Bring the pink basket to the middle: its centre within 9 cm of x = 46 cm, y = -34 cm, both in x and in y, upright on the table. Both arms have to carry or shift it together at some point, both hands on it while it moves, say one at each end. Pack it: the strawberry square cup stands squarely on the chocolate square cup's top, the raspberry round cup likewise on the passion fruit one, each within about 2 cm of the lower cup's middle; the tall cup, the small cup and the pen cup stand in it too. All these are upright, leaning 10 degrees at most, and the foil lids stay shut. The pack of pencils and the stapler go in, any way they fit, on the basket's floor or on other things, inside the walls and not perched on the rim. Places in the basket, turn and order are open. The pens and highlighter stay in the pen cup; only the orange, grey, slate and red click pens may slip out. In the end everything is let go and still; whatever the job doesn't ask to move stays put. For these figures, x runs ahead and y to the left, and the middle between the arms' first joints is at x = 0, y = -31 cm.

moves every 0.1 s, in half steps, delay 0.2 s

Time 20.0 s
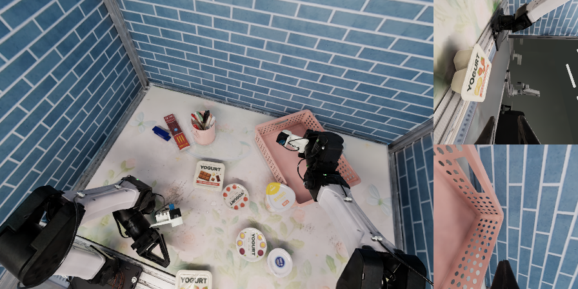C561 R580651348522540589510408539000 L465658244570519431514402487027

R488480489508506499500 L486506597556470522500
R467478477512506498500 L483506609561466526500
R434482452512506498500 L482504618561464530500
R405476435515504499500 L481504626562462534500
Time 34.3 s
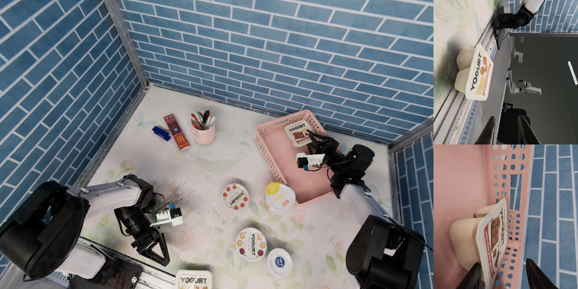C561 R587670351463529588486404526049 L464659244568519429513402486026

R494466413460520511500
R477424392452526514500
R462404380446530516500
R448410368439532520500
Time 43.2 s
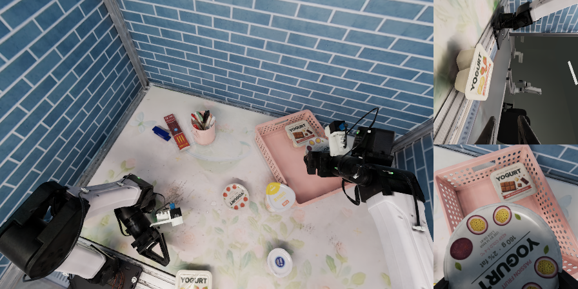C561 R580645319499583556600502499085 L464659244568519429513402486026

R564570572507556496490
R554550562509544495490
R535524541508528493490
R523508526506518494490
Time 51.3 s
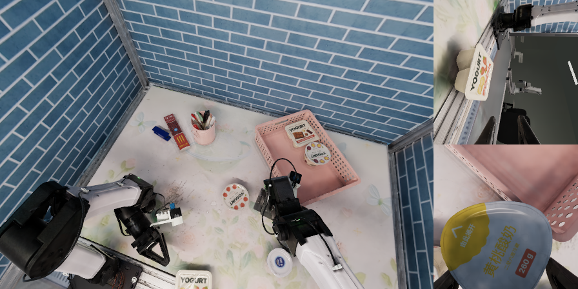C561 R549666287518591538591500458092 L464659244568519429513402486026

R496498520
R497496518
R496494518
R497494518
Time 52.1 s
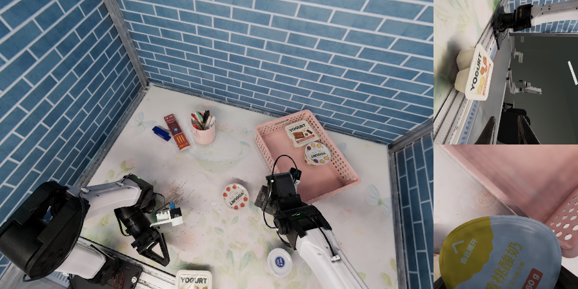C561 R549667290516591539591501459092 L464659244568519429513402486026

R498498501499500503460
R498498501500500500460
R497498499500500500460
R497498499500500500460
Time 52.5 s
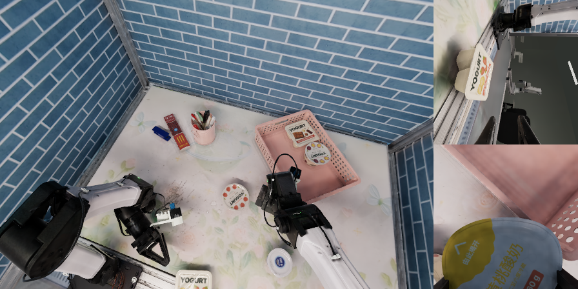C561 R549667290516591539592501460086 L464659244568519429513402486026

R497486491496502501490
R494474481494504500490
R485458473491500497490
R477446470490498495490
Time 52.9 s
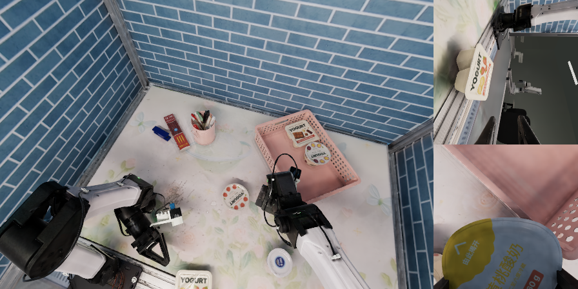C561 R549667290515591537592501460086 L464659244568519429513402486026

R481410481495490497490
R495380491499486498490
R525358513506478500490
R551348527510470499490
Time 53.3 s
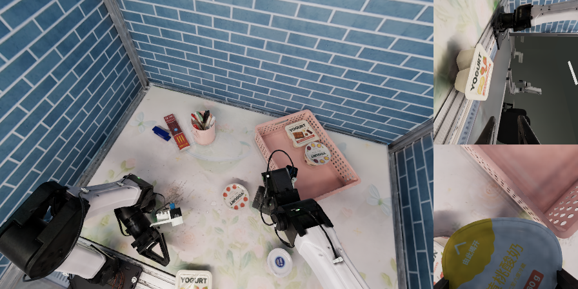C561 R545660288514594532593499464086 L464659244568519429513402486026

R594380534508466497490
R618414537505462496490
R631466532498458494490
R632500534494452496490
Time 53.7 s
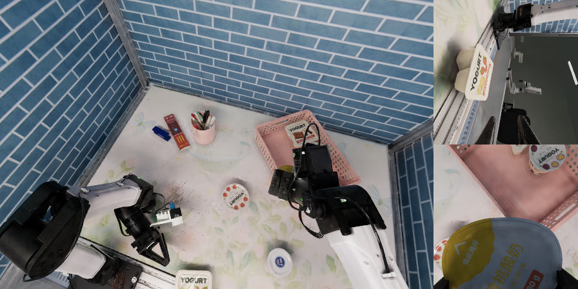C561 R555637295508591541596503474086 L464659244568519429513402486026

R623512535495448497490
R619508541500448500490
R616502546504452501490
R613498547507456502490
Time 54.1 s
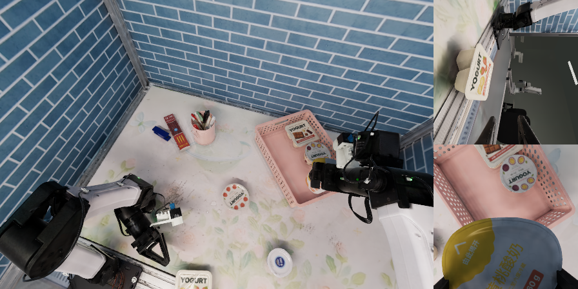C561 R581639301504593536599501488086 L464659244568519429513402486026

R595492544510464499490
R578488537512472498490
R532484521509478501490
R501482508507484502490
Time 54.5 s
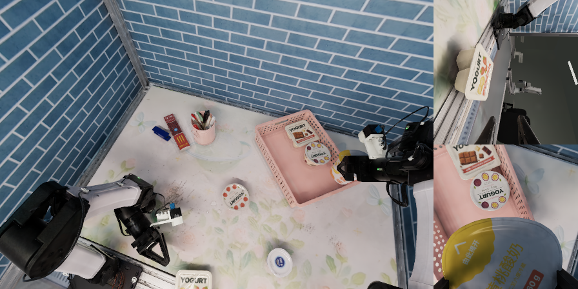C561 R603641309499593538600500502086 L464659244568519429513402486026

R480482503506488504490
R479482501504492505490
R482482502506494504490
R484480503508494504490
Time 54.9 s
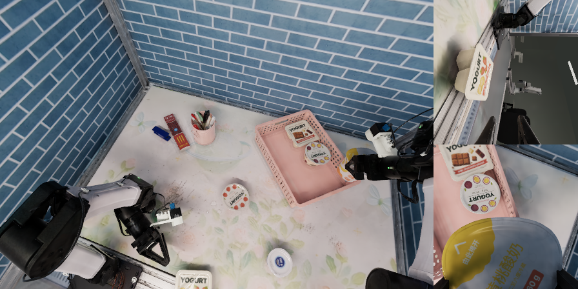C561 R608642311498592539600499507086 L464659244568519429513402486026

R487484504507496502490
R491484503504498501490
R494486502
R496486501
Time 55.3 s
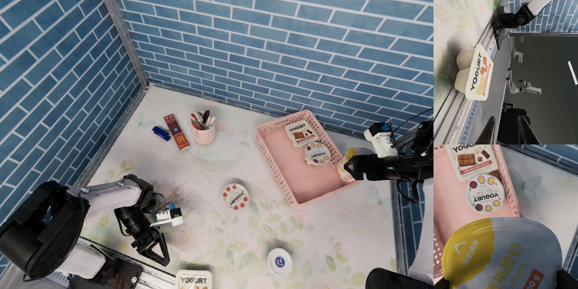C561 R607641311495592539600501509086 L464659244568519429513402486026

R500486500
R502486499
R502488499
R502488499
R502488499
R502490499
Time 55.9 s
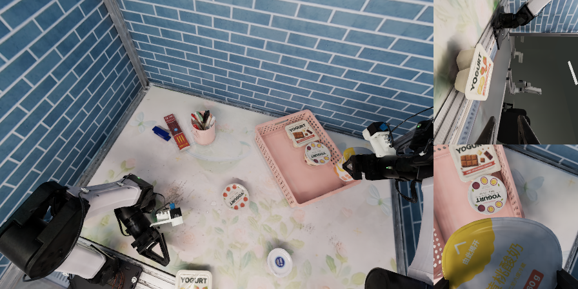C561 R606641311495592539600501510086 L464659244568519429513402486026

R503494501
hold
hold
R501506497
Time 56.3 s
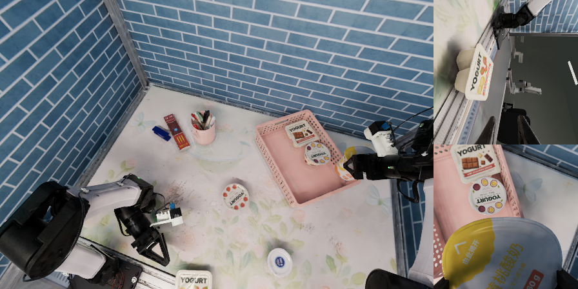C561 R606639311495591541600501510086 L464659244568519429513402486026

R501508497
R501508497
R501508497
R501508497
R499508498
R502528512504500499490
R503548527511498496490
R503572522509498497490
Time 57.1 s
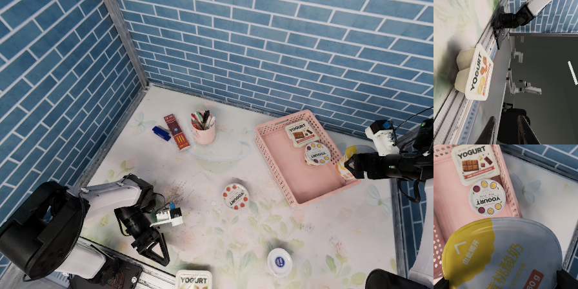C561 R606639311496591541600500510086 L464659244568519429513402486026

R504576524509500497490
R504560526511500496490
R504548526513500496490
R506534525515500495490
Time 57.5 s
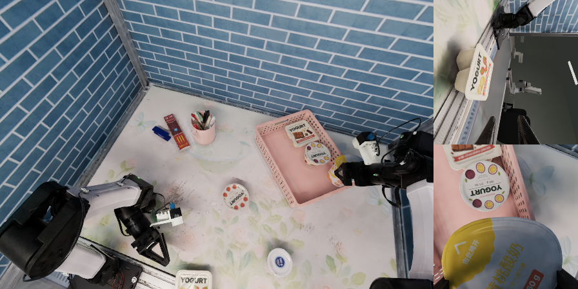C561 R605654310494593537599502510086 L464659244568519429513402486026

R506528523513500496490
R503528516509500497490
R499532511508500499490
R498522507
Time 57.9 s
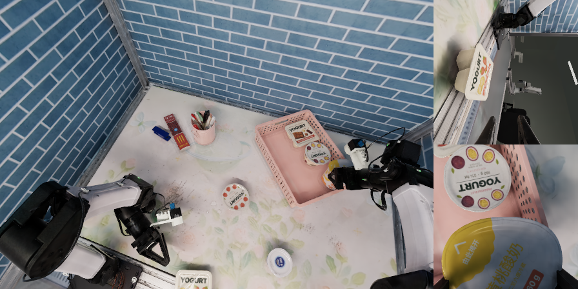C561 R605664311495592538599502510086 L464659244568519429513402486026

R499506509
R499504509
R499502509
R498504507
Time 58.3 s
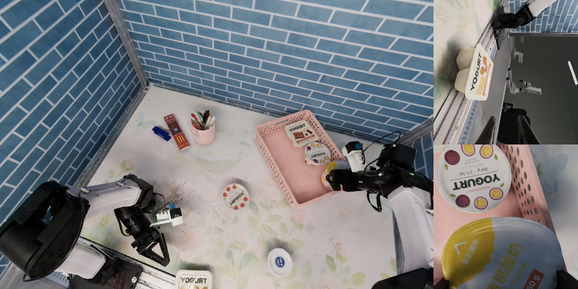C561 R605666311495592540599501510086 L464659244568519429513402486026

R497504505
R497502505
R497502503
R499502503500500500514
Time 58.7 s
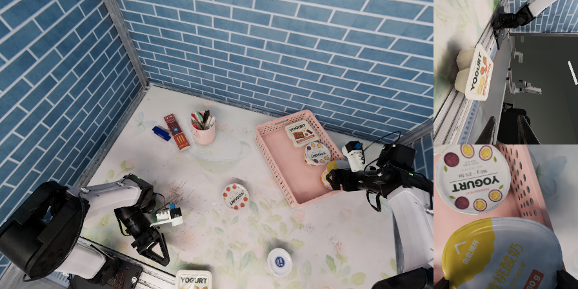C561 R605667311496591541600500510086 L464659244568519429513402486026

R498502501498500501507
R498502501498500501507
hold
hold
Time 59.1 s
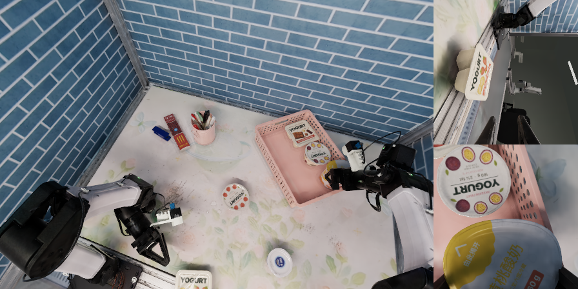C561 R605667312495591542600501510091 L464659244568519429513402486026

hold
R496502495
R495504491494498502500
R496492482494498502500
R497478473494498502500
R498466467492500501500
R501456464491500499500
R492456456484498495500
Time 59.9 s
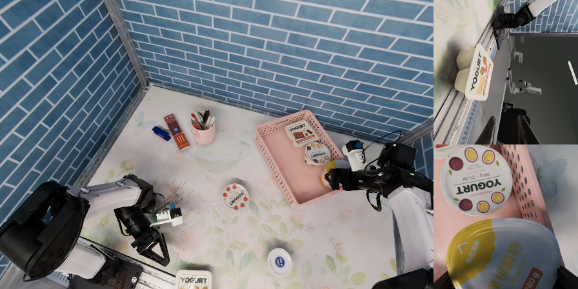C561 R605665311495591541599501510092 L464659244568519429513402486026

R486464446475496489500
R447482435460490482496
R410498431450482477500
R375506434449476475461
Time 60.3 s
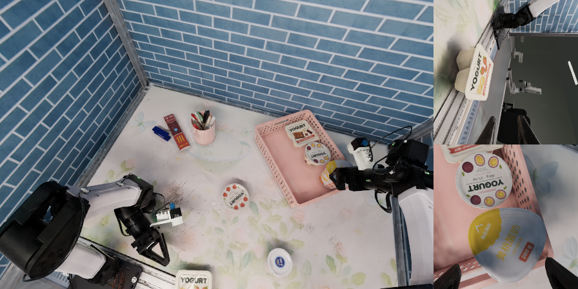C561 R603657308497592538599499510091 L464659244568519429513402486026

R367508435451476474463
R377512433460482475465
R388520430465490478484
R413528430471494482492
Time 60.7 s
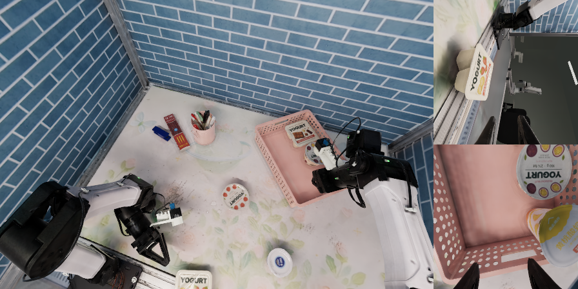C561 R580655304502598521596493528049 L464659244568519429513402486026

R436532433475498487500
R475526449482502489500
R504520463486506490500
R520514472489506491500
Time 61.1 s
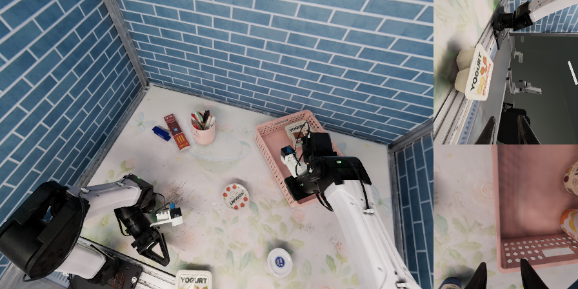C561 R560657297505599512592491538037 L464659244568519429513402486026

R520512477489504491500
R520512477489504491500
R520512477489504491500
R516512478489504493500
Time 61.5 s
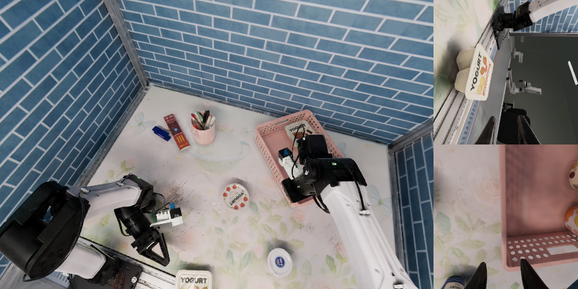C561 R559657296506599511593490537037 L464659244568519429513402486026

R511510484492502496500
R508506491
R505502496
hold
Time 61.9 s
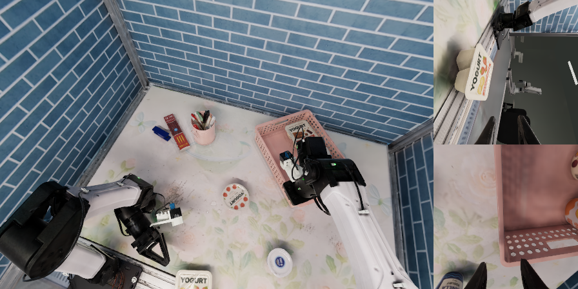C561 R561659293509599507593489536037 L464659244568519429513402486026

hold
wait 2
R499528511504500501500
R502554518509500501500
R502572512504500501500
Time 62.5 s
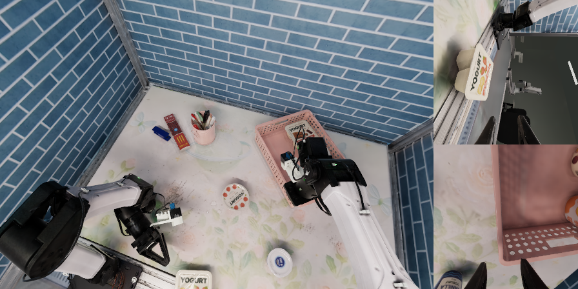C561 R562659293509599506593489535037 L464659244568519429513402486026

R501570510503500501500
R499542515
R497524518
R497514518
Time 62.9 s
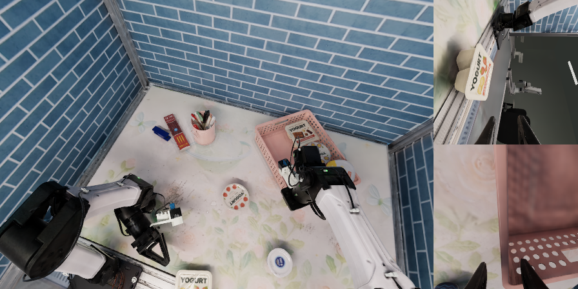C561 R562669291510599504593489535037 L464659244568519429513402486026

R498512513
R497512509
R497512509
R498512507500498500469
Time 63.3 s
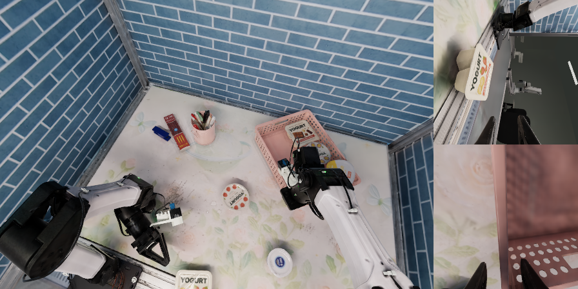C561 R562670292510599507593489535037 L464659244568519429513402486026

R499512504498498501469
R499510503498500501485
R498508501
R500510500
